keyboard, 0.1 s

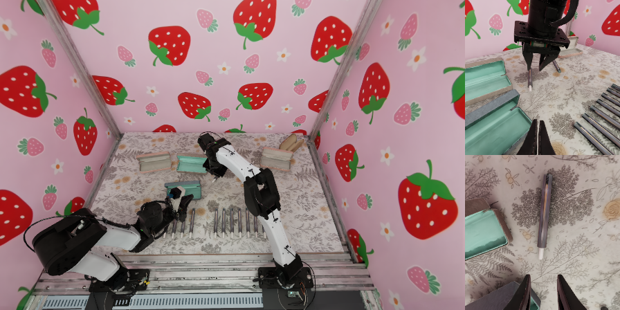R -55 805 571, -4 96 26, 88 15 -45, 29. L -154 778 421, 62 19 76, 78 0 -63, 3. Camera 893, 2 76 65, 100 -3 0

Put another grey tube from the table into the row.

R> f2 w3 e1
